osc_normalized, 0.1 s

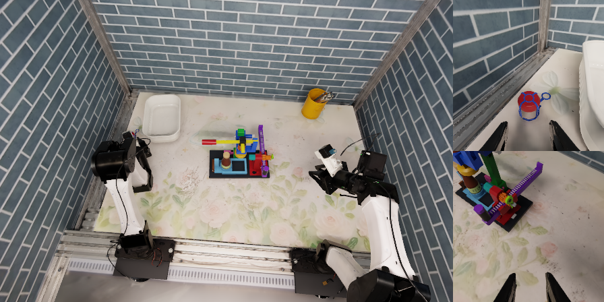R 267 -263 183, 55 49 -67, 66 -75 0, 31. L 417 456 39, 83 51 -22, 52 -85 0, 45. Camera -107 35 911, 51 2 -86, 7 -100 2

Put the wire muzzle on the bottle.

[0.000, 0.000, 0.000, 0.000, 0.000, 0.000, 0.33, 0.025, 0.015, -0.027, -0.012, 0.027, 0.000, 0.01]
